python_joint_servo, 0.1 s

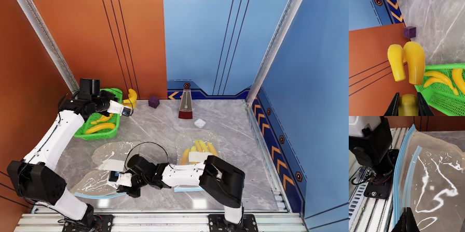R joints 68 106 62 5 -28 -14, 110 171 112, -17 81 -56, 99 15 -9, 2. L joints -10 93 94 -40 7 105, 451 209 299, 74 -24 -63, -54 35 -76, 24. Camera -132 -63 880, 65 0 -76, 0 -100 0
right.servo_j([1.188, 1.850, 1.086, 0.096, -0.493, -0.243])
right.gripper.move(0.002)
left.servo_j([-0.167, 1.626, 1.633, -0.702, 0.119, 1.833])
left.gripper.move(0.024)

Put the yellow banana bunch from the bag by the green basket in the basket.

right.servo_j([1.231, 1.898, 1.115, 0.097, -0.448, -0.364])
right.gripper.move(0.000)
left.servo_j([-0.097, 1.670, 1.600, -0.601, 0.186, 1.868])
left.gripper.move(0.013)
